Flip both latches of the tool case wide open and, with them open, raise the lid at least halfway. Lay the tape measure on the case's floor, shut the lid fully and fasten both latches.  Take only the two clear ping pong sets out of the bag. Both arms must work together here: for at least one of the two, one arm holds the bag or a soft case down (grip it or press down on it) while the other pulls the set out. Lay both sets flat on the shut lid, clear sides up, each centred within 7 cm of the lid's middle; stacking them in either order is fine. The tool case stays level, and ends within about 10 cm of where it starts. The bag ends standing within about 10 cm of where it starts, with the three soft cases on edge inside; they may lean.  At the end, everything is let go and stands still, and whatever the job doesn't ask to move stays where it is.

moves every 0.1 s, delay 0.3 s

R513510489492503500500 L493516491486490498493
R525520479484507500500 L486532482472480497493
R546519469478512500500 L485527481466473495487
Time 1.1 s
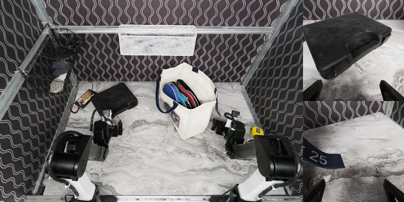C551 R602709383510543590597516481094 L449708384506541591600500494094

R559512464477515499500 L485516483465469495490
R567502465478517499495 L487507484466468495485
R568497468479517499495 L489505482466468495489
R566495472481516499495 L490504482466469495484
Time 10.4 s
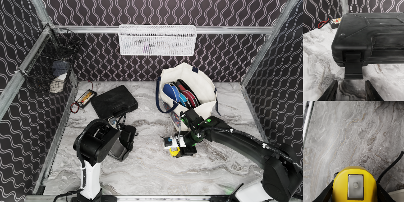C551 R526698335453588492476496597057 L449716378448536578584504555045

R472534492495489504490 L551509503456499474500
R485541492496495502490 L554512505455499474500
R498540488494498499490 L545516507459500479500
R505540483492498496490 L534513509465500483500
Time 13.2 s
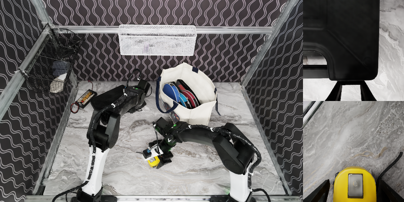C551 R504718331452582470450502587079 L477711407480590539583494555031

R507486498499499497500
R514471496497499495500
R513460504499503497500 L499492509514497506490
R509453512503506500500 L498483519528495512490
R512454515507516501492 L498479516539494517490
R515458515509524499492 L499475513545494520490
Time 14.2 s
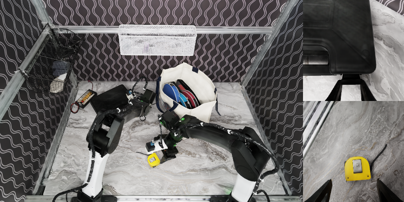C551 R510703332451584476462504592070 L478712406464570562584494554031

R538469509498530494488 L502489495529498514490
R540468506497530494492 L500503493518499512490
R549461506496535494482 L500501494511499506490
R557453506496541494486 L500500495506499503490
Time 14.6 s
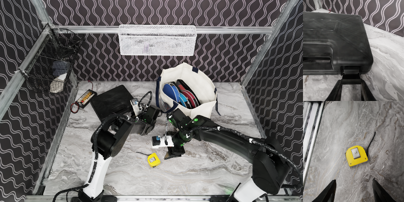C551 R518695334449585489486504599056 L478713404454538580586495551031

R557447508500541497483 L500499495503499502515
R552445510504539499490 L500499495502499501515
R545454509506535500488 L498514487487501497512
R541461509506533500493 L498530480471503492500
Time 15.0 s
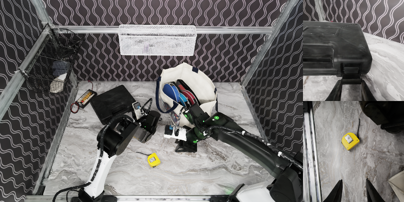C551 R532683335451587502520508598035 L478714404452525584586496551032

R544461509507535501486 L500526478461504485500
R549455510509539502489 L505508481459503478500
R553450510512542503488 L505495485459502474500
R553449508513542504494 L504495482458502474500
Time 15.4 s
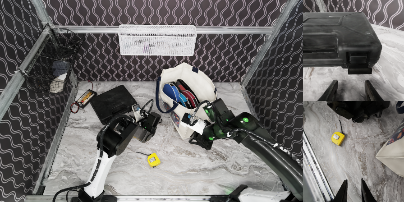C551 R545669336455587521551506586019 L477720400451537579586504551045

R550453507511538503493 L505495482459502475500
R546457507509535503500 L506492482460502475500
R537461508508528503500 L506490489468502478500
R530463508509522502500 L505495495474502482500
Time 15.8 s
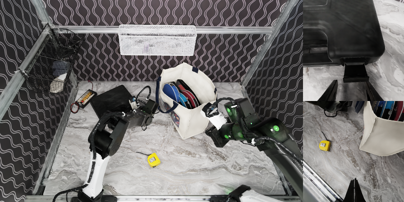C551 R557657337463583541576502565001 L478718401462567564587503549045

R521473507508514501500 L501507497482501489500
R514482506506509500500 L499510502490501494500
R509490506505506499500 L500507500495501496500
R507491506505505499500 L502501500497501497500
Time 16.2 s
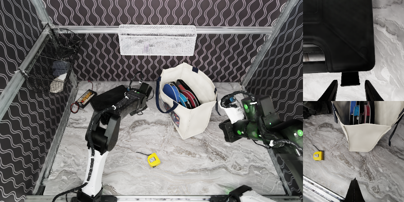C551 R568645338473579556591502541000 L478711405479588542587496550045

R506489506506504500500 L503497501499501497500
R506489506506504500500 L503497500499501497500
R505489506506503500500 L503498500499501497500
R503490505505503500500 L503498500498501497500
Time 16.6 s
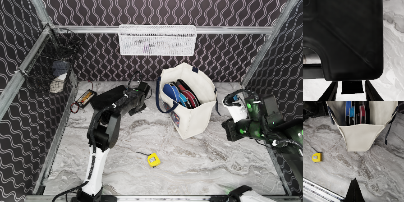C551 R570644338475579556593502537000 L477714405481591537586498551045

R501492504504502501500 L503498500499501497500
R500495502503501501500
R499497501
hold
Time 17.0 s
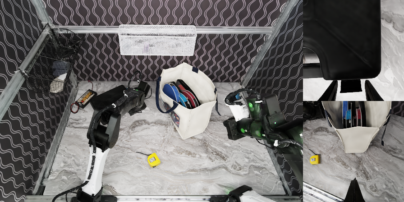C551 R571643339478578559594501535000 L478714405482591537586497550045

hold
hold
hold
hold
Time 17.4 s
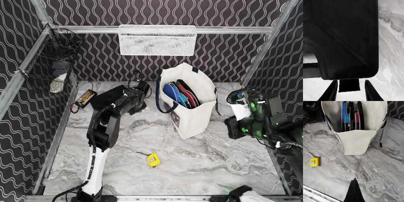C551 R572641340478576562594500534000 L478713405484592536587495550045

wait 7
L499500499500500501476
L499500500500500501476
L499500500500500500487
L500499500500500500491
L501499500500500500491
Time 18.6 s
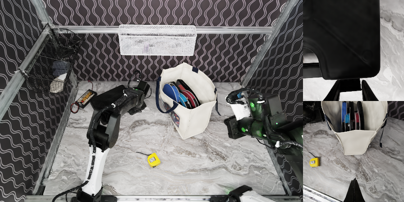C551 R572641340478576561594500534000 L478713405484592536587496550033

L500499500500500500491
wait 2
L499491512515498506490
L499483524530496512490
L499480523542495518490
L499475522548494520490
L501472518550495521490
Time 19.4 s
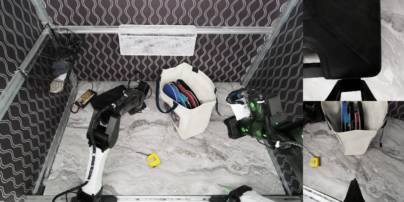C551 R571641340478576561594500534000 L478714405481590539587496550031

L503469515550495520490
L502472510546495518490
L502474505544496517490
L501488503533497515490
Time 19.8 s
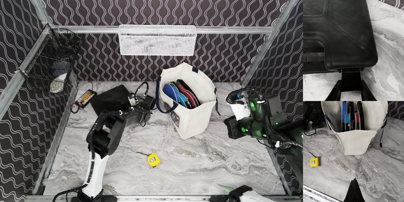C551 R571641340478576561594500534000 L478716404464565567588499548031

L501502498521498513490
L501501499513498507490
L502499498508499504490
L501499498505499502515
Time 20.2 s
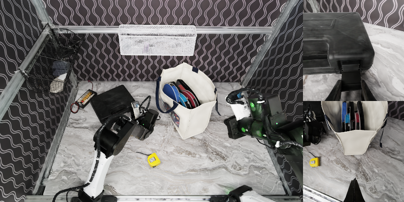C551 R571641340478576561594500534000 L477717404456534583589502546031

L501499498504499501515
L502499499503499501511
L502501498
L502503498
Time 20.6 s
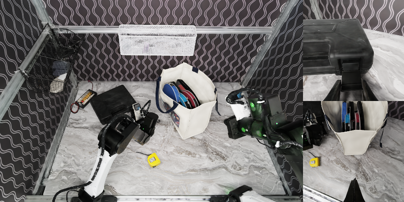C551 R571641340478576561594500534000 L477717404454526585588503547039

L502502499
L502491497497504499513
L502480495493507499513
L498467493495508497516
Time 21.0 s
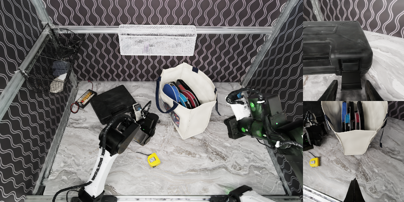C551 R571641340478576561594500534000 L478717403453524585588502548045

L496453496500507495510
L483457492504503494512
L467470488505499496507
L448481480505496498513
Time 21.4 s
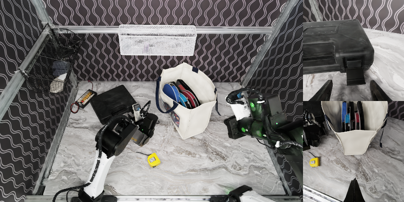C551 R571641340478576561594500534000 L477716401456527585589506545062

L439482476506495498510
L441480476507495498513
L447477480508496497508
L462480491507499497507
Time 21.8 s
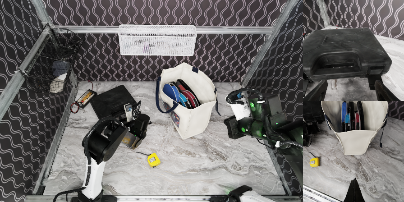C551 R571641340478576561594500534000 L464708394454527585588504547080

L473486500506501497500
L484491513505503497500
L489496521504504497500
L490502523502503498500
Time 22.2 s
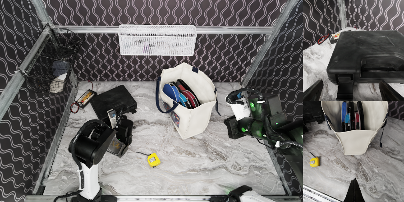C551 R571641340478576561594500534000 L446707386447525581584505554092

L490505524501501498500
L495500519502502498500
L499495514503502498500
L502495509502503498500
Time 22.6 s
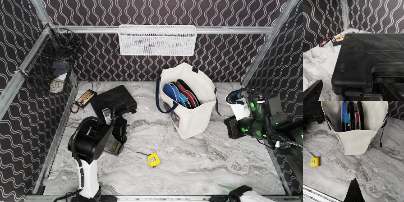C551 R572641340478576561594500534000 L440708389446524581584504555093

L502495508502503498500
L502495508502502498500
L502495508502502498500
L501496506
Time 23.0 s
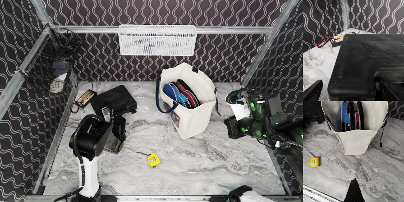C551 R572641340478576561594500534000 L439709391446524581584503555093

L501498504
L500499502
hold
hold
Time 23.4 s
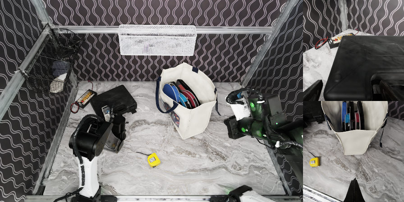C551 R572641340478576561594500534000 L439708393448524582584502554093

hold
hold
L497502500500500500491
L495504499500500500491
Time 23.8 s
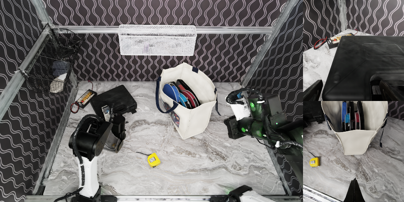C551 R572641340478576561594500534000 L439708393448524582585501553093

L496505499500500500470
L499504499500501500475
L502504499499501500485
L501504498499501500486
L501504498499501500486
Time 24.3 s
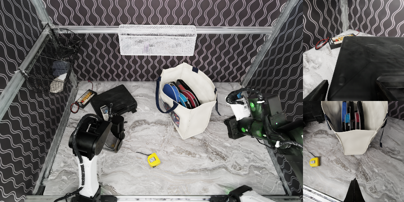C551 R572641340478576561594500534000 L437708393447523582584500554074

L501504498499501500486
L501504498
L501504498
L500506490485500497490
L499509482472500495490
L500499482468501492490
L499495482468501492490
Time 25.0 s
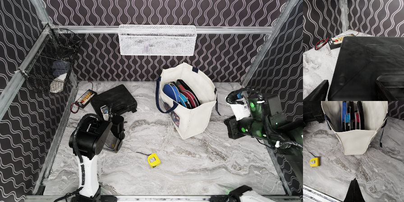C551 R572641340478576561594500534000 L438708393447523582584500554074

L499493482466501490490
L500491480464502489490
L499484483465502488490
L499480485466503487490
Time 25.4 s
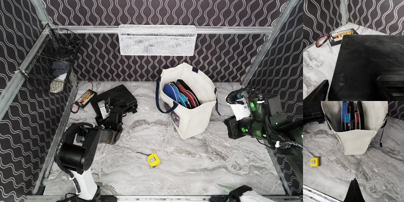C551 R572641340478576561594500534000 L437702393451541577584500554074

L498473495476502490490
L498466505485502492490
L498476504492501496514
L500483501496501499514
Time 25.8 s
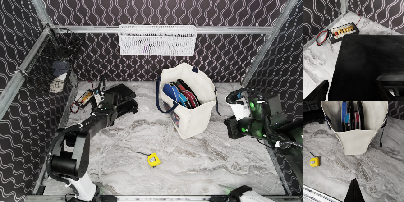C551 R572641340478576561594500534000 L436692396458564565584500555074

L500487497499501500512
L500491495
L499491496
L499490496
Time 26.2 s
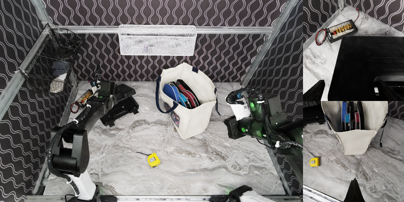C551 R572641340478576561594500534000 L436687399463571559584499554087

L504482488500499502500
L509475480500497502500
L515469484508498503495
L521466492516498504495
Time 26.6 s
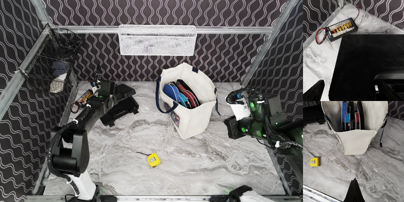C551 R572641340478576561594500534000 L436687398463573558585501553087

L528480500525500505483
L533496504531501507486
L536520503531503508479
L536529503532505509486
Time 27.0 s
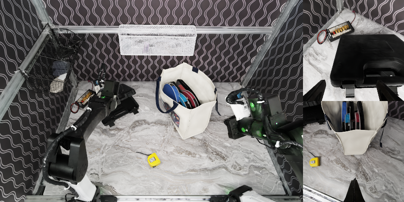C551 R572641340478576561594500534000 L443680394463568564586499551080

L525535499521504509487
L516542495510504509494
L506523498507501505500
L500506500507499502500
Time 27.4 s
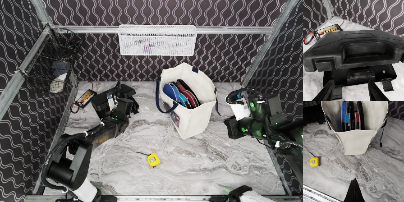C551 R572641340478576561594500534000 L455692391465551578591498542055

L498495503507498501500
L498495502505498500500
L497499499503498501500
L497501498
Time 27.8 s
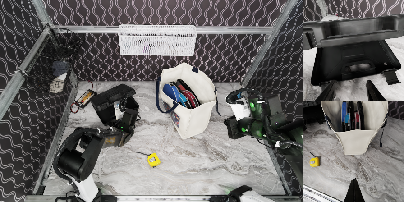C551 R572641340478576561594500534000 L459701390465546582592501538050

L497502498
L498503498
L499503499
L499503499
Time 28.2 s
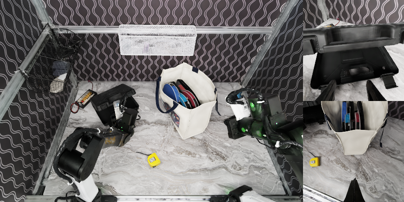C551 R572641340478576561594500534000 L458700390464543583592500539050

L500502499
hold
hold
hold
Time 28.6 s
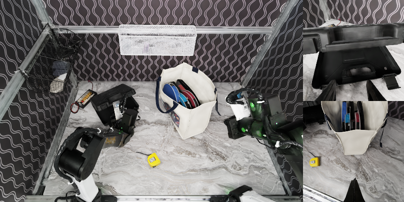C551 R572641340478576561594500534000 L458700390463542583591500540050

L498508514501502499488
L496515527502503499488
L492524531499503499484
L489522532497502499490
L492499526495502498488
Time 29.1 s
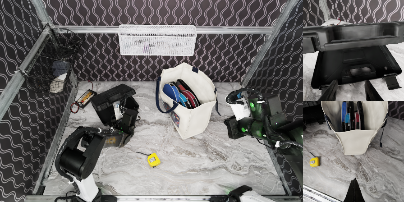C551 R572641340478576561594500534000 L457703391463542583592501540042

L494483520493503498492
L494464517492503497489
L493452515491503496493
L491443519492503495500
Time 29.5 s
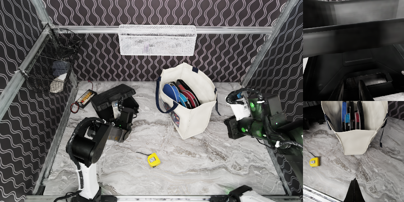C551 R572641340478576561594500534000 L453711398462547579591506541024

L490444521493503495500
L487451523493503495500
L485451526495503496500
L482451532498502496500
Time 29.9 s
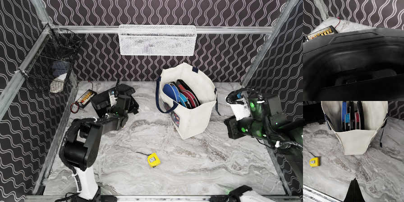C551 R572641340478576561594500534000 L450698405463553576592506540016

L480457537500502497500
L477471540
L475479541500502499500
L477483536501501499500
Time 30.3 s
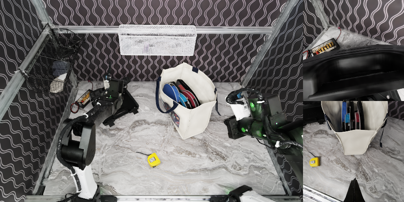C551 R572641340478576561594500534000 L445683415466556575592503540016

L480484530503500499500
L494482508503501498500
L505481490503502498500
L522487469501511499508
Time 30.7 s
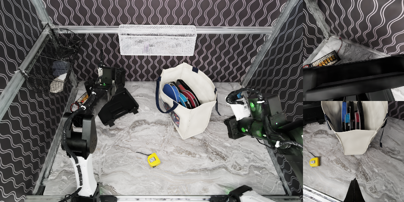C551 R572641340478576561594500534000 L437677427465556575591503541016

L536489454499519499508
L550491443499527499516
L558492441500533498512
L559501437499535498516
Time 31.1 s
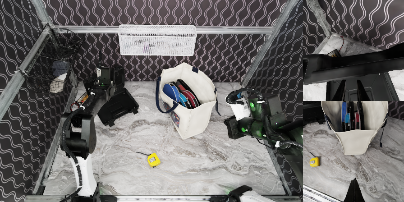C551 R572641340478576561594500534000 L437680423467559573592505538021

L558507436498535499510
L557510435499535498515
L557511434499536498511
L556512433499537497516
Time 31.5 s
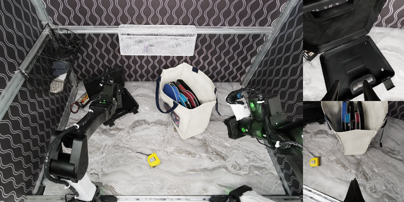C551 R572641340478576561594500534000 L452685400488565575599507509041

L556512433500537496510
L556513431500537495515
L555514430499538495510
L554513431500538494516
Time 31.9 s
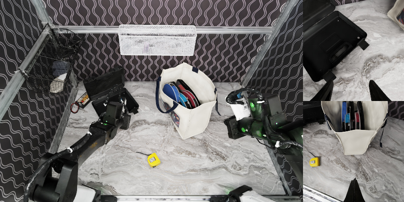C551 R572641340478576561594500534000 L467693376513570570597508475061

L554513432500538494511
L551515433500536494509
L549515435500535494500
L538511448500527495500
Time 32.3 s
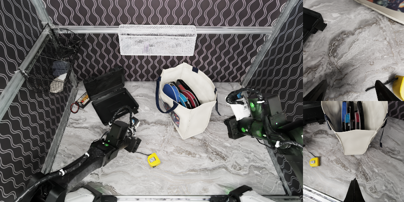C551 R572641340478576561594500534000 L482702352538573557581505441081

L528508460499521495500
L518498480500512495500
L512493491501506494500
L509491497501504495500
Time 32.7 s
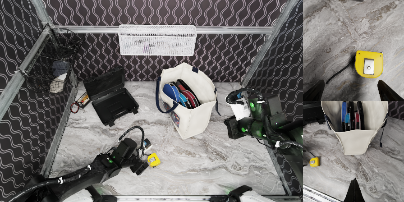C551 R572641340478576561594500534000 L494711332554575539556502417087

L508491498501503495500
L507492497500503495500
L507492497500503495500
L506493497500502496500
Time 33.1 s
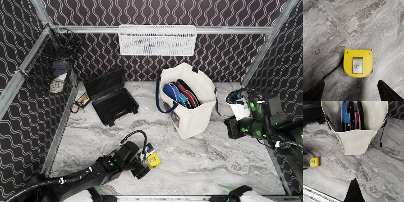C551 R572641340478576561594500534000 L496712329556574536552502415087

L504495498500502497500
L502497499
hold
hold
